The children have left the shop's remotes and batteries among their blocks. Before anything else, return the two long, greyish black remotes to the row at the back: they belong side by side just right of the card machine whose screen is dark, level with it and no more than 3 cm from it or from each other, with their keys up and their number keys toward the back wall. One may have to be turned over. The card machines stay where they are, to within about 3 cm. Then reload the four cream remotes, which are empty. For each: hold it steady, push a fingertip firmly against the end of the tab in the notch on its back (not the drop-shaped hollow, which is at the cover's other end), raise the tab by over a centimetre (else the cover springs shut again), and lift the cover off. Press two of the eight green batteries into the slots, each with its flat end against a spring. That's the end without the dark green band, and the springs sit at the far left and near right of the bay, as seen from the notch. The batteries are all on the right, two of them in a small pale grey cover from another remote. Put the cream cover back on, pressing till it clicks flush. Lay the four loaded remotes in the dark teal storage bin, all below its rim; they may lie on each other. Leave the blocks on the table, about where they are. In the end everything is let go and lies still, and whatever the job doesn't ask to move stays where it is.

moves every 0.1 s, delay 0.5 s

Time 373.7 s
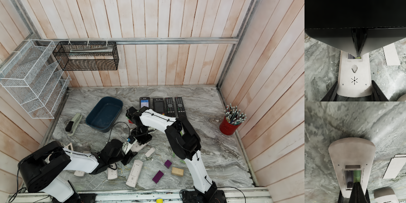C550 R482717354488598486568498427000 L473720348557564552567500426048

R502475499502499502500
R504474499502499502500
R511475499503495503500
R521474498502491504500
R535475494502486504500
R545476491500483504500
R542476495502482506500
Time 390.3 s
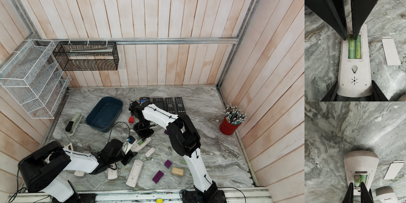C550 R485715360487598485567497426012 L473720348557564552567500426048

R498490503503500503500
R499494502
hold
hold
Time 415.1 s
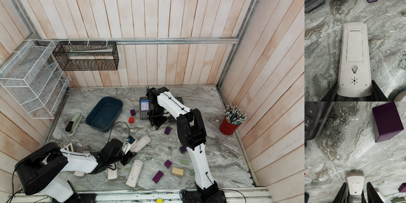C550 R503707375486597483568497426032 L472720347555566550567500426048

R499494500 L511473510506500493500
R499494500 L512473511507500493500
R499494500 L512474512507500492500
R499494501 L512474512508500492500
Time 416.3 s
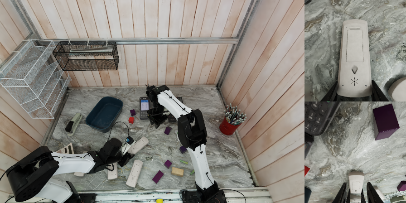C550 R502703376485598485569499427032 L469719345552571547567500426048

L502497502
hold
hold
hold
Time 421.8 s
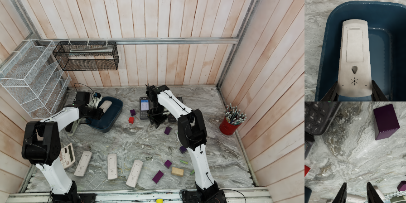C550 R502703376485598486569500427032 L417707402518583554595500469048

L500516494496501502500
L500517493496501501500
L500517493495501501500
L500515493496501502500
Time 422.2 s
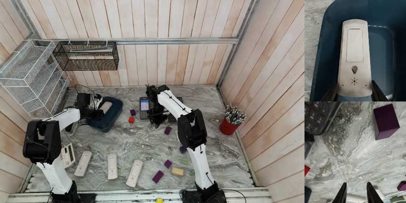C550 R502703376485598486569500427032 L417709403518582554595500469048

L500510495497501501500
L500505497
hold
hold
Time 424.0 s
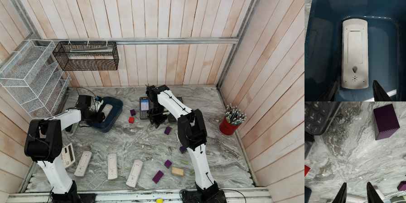C550 R502703376485598486569500427032 L417714401518584551595500468056

L511463481500498500500
L509477475499495500500
L510489465498493500500
L511496456498491500500
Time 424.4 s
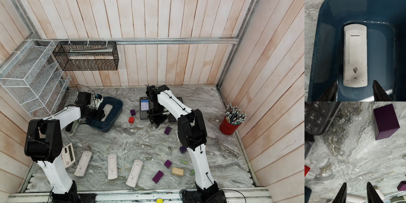C550 R502703376485598486569500427032 L417708403517585550595500467056

L511499452498490499500
L507496466500491499500
L506495469502490499500
L507497467502489499500
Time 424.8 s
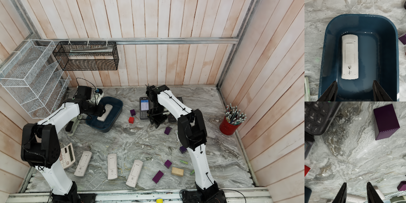C550 R502703376485598486569500427032 L422697400517584551594500467056

L510500458501489500500
L508496470502491499500
L506496470503490499500
L505499466502489499500
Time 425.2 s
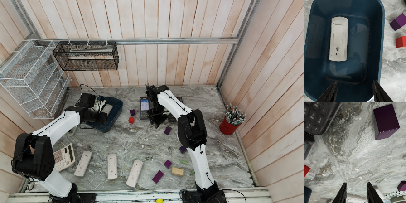C550 R502703376485598486569500427032 L426698387514586548596500472056

L506502458501488500500
L506499468501490499500
L503499468501488500500
L503503465500487500500
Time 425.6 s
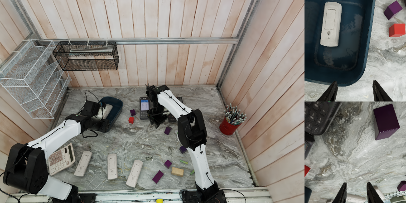C550 R502703376485598486569500427032 L430698376511587549597500477056

L504505456500487501500
L501503465500489500500
L498503466500487500500
L499504464500486501500
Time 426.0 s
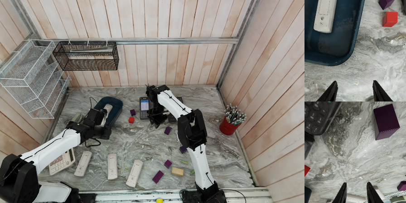C550 R502703376485598486569500427032 L435699365509587549599499483056

L502507456500486501500
L498505465500488501500
L494505467500485501500
L494506466500484502500
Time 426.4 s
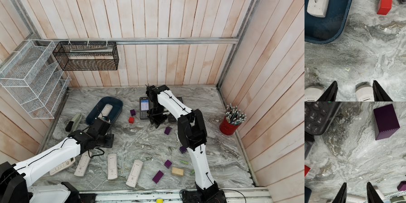C550 R502703376485598486569500427032 L439700354507587549599499489056

L499507457500485502500
L494507467501487502500
L490510472501485502500
L488513476501485503500
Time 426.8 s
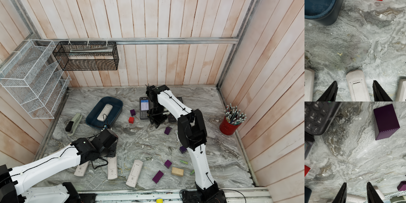C550 R502703376485598486569500427032 L444701342504588548600498494056

L491514476501487503500
L490513482501489503500
L486514491502490503500
L485514496502491504500
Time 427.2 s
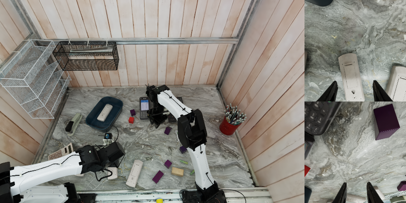C550 R502703376485598486569500427032 L448702331502588547600498501056

L486515497502493504500
L490514498503495503500
L491512499503496502500
L492511500503496502500
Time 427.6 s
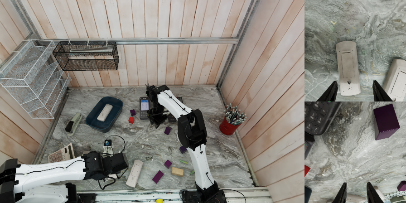C550 R502703376485598486569500427032 L450705324499589546600497509056

L492510501503496502500
L492511500503497502500
L491508500503498502500
L491505501503498502500
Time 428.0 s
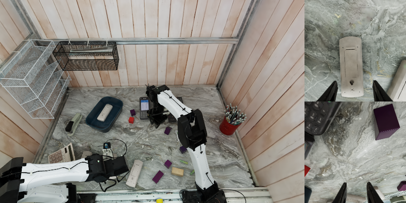C550 R502703376485598486569500427032 L448709322495589545599499513056

L492503502503498502500
L491502501503498502500
L490502501503498503500
L490502501503498503500
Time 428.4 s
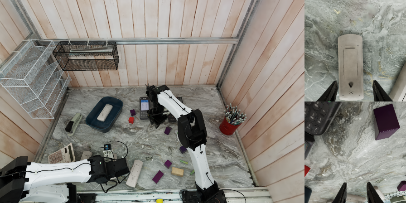C550 R502703376485598486569500427032 L449712322495589545599498515056

L491501501502499503500
L494500501
L496500500
L497500500
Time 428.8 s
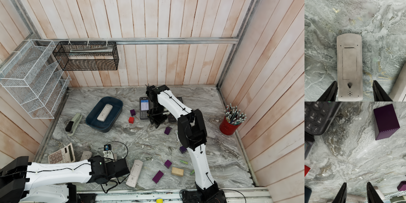C550 R502703376485598486569500427032 L449712322495589545599498515056

L497500499
hold
hold
hold
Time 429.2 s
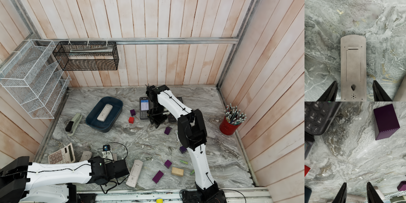C550 R502703376485598486569500427032 L447713322493588547599499517056

hold
hold
hold
hold
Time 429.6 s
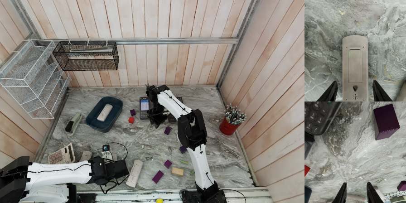C550 R502703376485598486569500427032 L446713322492588547599500517056

hold
L501506500500500499513
L501511500500500499513
L502514501500500499507
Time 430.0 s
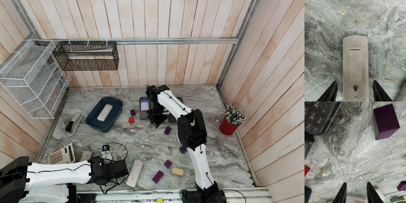C550 R502703376485598486569500427032 L446713322492588547599500517056

L504513502
L506510503
L506510502
L506510502
L505512502
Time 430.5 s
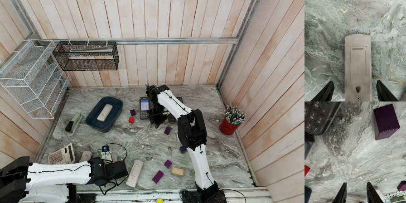C550 R502703376485598486569500427032 L445715322491588547599501517067

L504512502
L504509502
L505506502
L505503502
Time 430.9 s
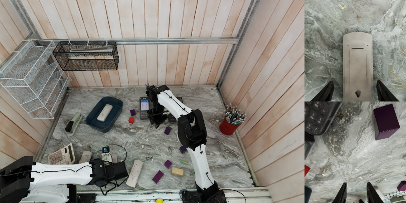C550 R502703376485598486569500427032 L445717322492588547599500517067

L504503502
L503503501
L503503501
L503502501
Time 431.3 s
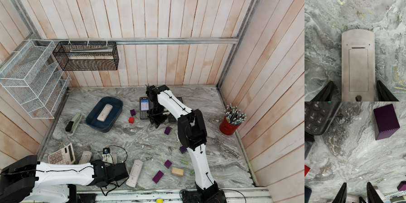C550 R502703376485598486569500427032 L445720322492588547599500517067

L502501501
hold
hold
hold
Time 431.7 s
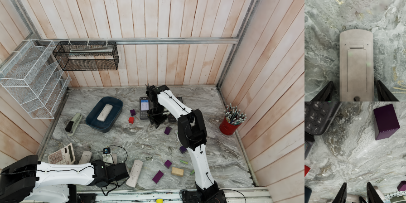C550 R502703376485598486569500427032 L446720322492588547599500517067

hold
L500500500500500499468
L500500500500499499468
L500500500500499499483
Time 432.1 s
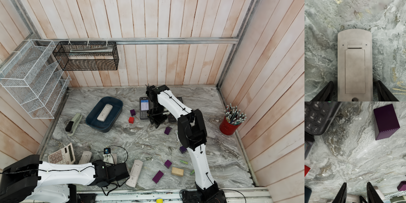C550 R502703376485598486569500427032 L446721322493588547599499517067

L500500500500499500489
L500500500500499500489
L500500500500500500489
L501486501500502500490
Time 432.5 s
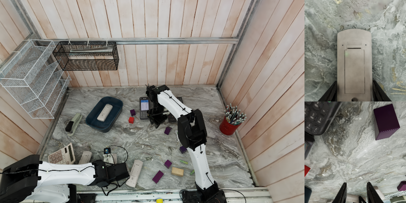C550 R502703376485598486569500427032 L447721322493588547599499516051

L502471502500505500490
L507469506500507499490
L512474510500508499490
L514487514499515501490
L517494516498521503490
L527496523499527502490
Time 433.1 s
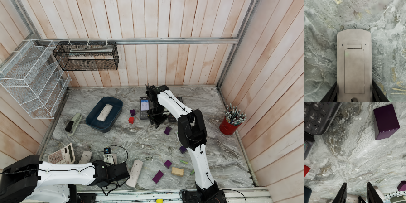C550 R502703376485598486569500427032 L446720322493588547599500516048

L538495528500530499490
L545494532501532497490
L548493534502533496490
L550492535502534496490
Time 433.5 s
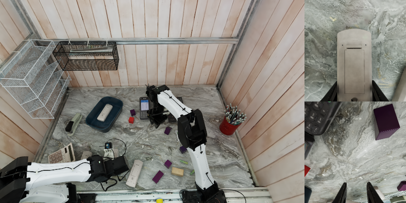C550 R502703376485598486569500427032 L449713326497588548600499509048

L551492535502534495490
L551491535502534495490
L550491533503534494490
L539490523503526494490
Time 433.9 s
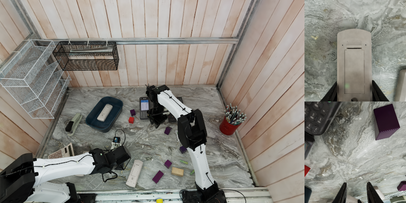C550 R502703376485598486569500427032 L454714334504589545599503485048

L537492520503525494490
L534494519503524495490
L531494518503520495490
L527495515503516494490
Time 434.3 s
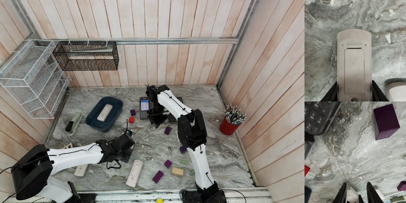C550 R502703376485598486569500427032 L465715344516590540591502459048

L524495511503513494490
L521499510503511494490
L519501509503508494490
L517501508503507494490
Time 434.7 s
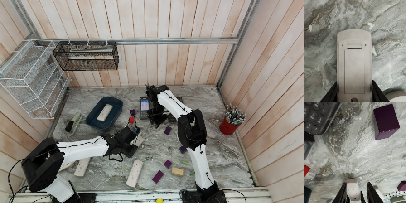C550 R502703376485598486569500427032 L471716350524590535580502440048

L516501507503506493490
L515503506503505494490
L513505505502505494490
L512506504502505495490
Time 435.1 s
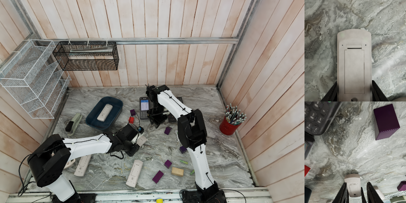C550 R502703376485598486569500427032 L474718352528591532573502432048

L511504503501504495490
L508503501501504496490
L507503499500503497490
L506503499500503497490
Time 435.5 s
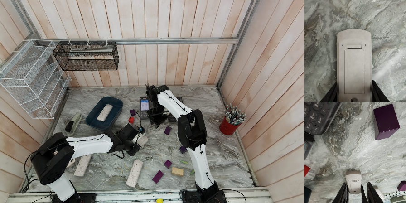C550 R502703376485598486569500427032 L476720353530590532571502430048

L506503498499503498490
L506502498499503498490
L505502498
L503502498
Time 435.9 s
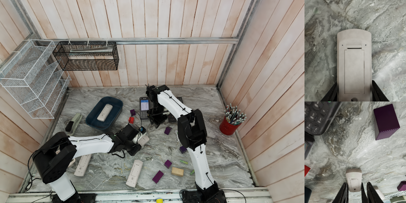C550 R502703376485598486569500427032 L477720354533588533570501428048

L502502498
L500501498
L500501499
hold
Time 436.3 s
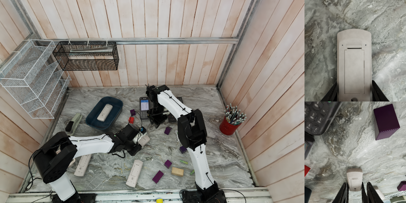C550 R502703376485598486569500427032 L478720354534588533569501428048

hold
hold
hold
hold
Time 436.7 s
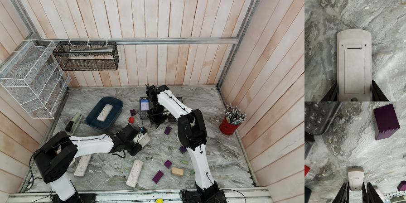C550 R502703376485598486569500427032 L479721354535588532568500427048

R500500500500500500495 L500501499500500500514
R500500500500500500495 L499501499500500500513
R500500500500500500492 L499501499500500500509
R500500500500500500492
R500500500500500500492
R500500500500500500492
R500500500500500500492
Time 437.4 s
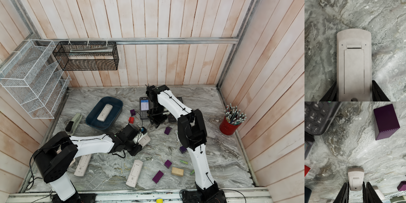C550 R502703376485598486569500427029 L479721354535588532568499426055

R500500500500500500493
R500500500500500500494
R500500500500500500495
R500500500500500500495
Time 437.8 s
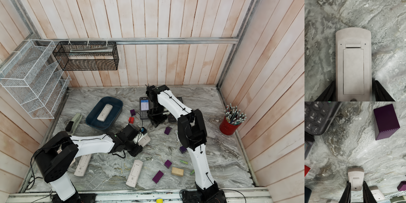C550 R502703376485598486569500427018 L479721354535588532568499426060

hold
hold
hold
hold
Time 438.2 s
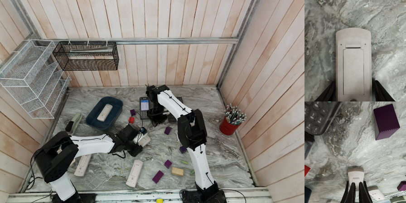C550 R502703376485598486569500427005 L479721354536588532568499426060

L499498500
L499497500
L498496499
L497496497
L495496495505499495500
L494496494510499490500
L494495493514499485500
L496495495516498482500
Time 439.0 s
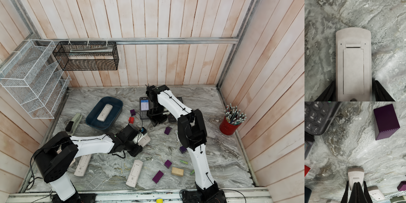C550 R502703376485598486569500427000 L478721354536588532568499426060

L498495497517498481500
L498495498518498481500
L499496499513498486500
L499497499509498490500
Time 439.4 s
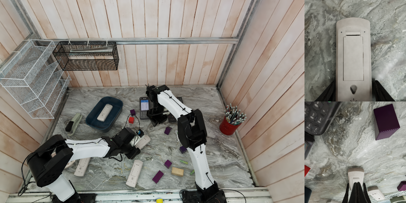C550 R502703376485598486569500427000 L475721350540585536567500426060

R490505491 L501498501505498495500
R482509483 L502500502503499497500
R478511478500499500500 L503500503
R483503486 L503501503
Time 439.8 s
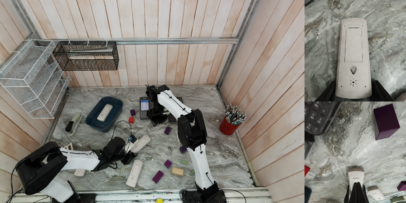C550 R502703376485598486569500427000 L472721348553569549568500427060

R488499494504501502500 L503501503
R491499498504502502500 L503501503
R493500496503502502500 L503501503
R493499497503502502500 L503501503
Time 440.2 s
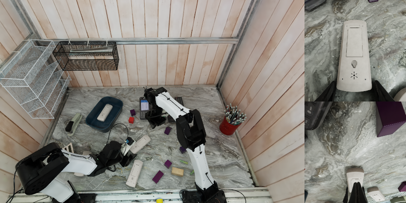C550 R499707372487598483570497428000 L471721347556564553568500427060

R493498497503501502500 L502500502
R494496497503501502500
R494496497503501502500
R494496497503501502500
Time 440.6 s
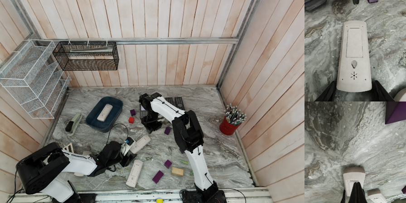C550 R495711368488598482571496429000 L471721347556563553568500427060

R494496497503501502500
R496493499503502502500
R498491500503502502500
R499490501503501502500
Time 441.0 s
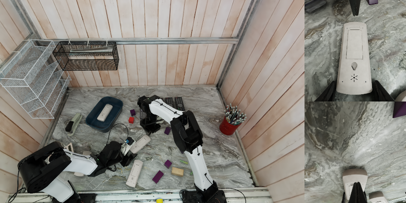C550 R494714367488598482570496429000 L472721347557562554569500427060

R499489501503501502500
R500488501503501502500
R500488500503501502500
R500489500
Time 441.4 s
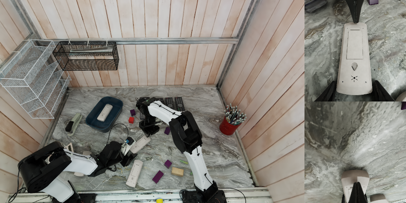C550 R492716366488598483570496429000 L472721348557562554569500428060

R499493501
hold
hold
R500502500
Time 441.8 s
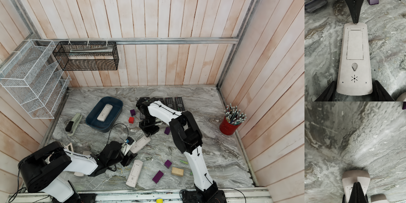C550 R492715366487598484570497429000 L472721348557562554569500428060

hold
R500502500
R500502499
hold
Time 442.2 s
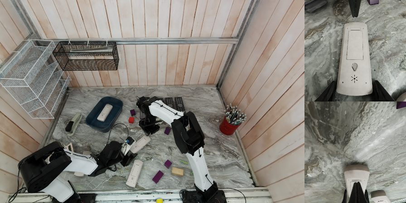C550 R492713366485598486570500428000 L472721348557563554569500428060

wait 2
R501502500
R501502500 L500501500500500500494
L500501500500500500494
L500501500500500500488
L500501500500500500488
L500501500500500500488
L500501500500500500488
L500501500499500500494
L500501500500500500494
L500500500500500500494
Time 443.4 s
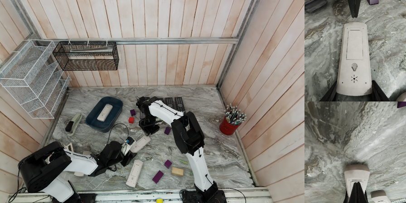C550 R492713366485598486570500428000 L472721348557563554569500428050

L500501500499500500504
hold
hold
R500505500
